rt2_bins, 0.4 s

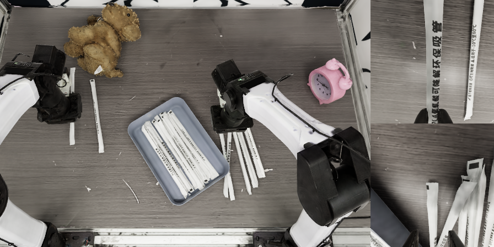R 308 -140 48, -3 9 -100, 11 -99 -10, 27. L 328 284 67, -1 1 -100, 11 -99 -1, 8. Camera 52 -29 843, 32 0 -95, 0 -100 0

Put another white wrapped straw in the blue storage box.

0 133 131 125 121 126 127 173 128 128 128 128 128 128 236
